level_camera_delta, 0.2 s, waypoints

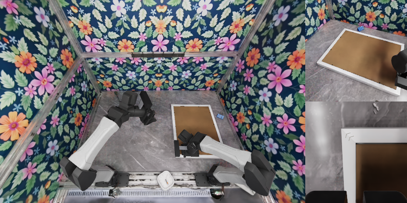R 262 857 242, -1 100 2, 2 -2 100, 0. L -7 610 378, 82 49 31, 36 -2 -93, 58. Camera 903, -1 78 63, 100 1 0

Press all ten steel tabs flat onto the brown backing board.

R503507499497501496500 L500500500500500500500
